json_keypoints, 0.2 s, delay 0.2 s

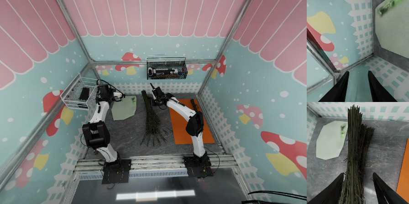R 445 18 189, 49 33 -81, 27 -94 -22, 65. L 527 374 267, 88 7 -47, -48 19 -86, 43. Camera -126 55 884, 65 -4 -76, -5 -100 2
{"right": {"points": [385.4, -20.9, 285.4, 433.4, 58.4, 198.1, 456.0, -21.4, 179.5]}, "left": {"points": [421.3, 365.5, 324.1, 511.7, 379.6, 240.2, 541.9, 367.5, 294.6]}}

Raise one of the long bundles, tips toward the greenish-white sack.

{"right": {"points": [386.0, -1.8, 288.5, 438.2, 75.5, 201.6, 459.6, -6.0, 184.5]}, "left": {"points": [427.7, 370.3, 331.0, 517.5, 385.3, 246.9, 547.5, 369.1, 299.0]}}
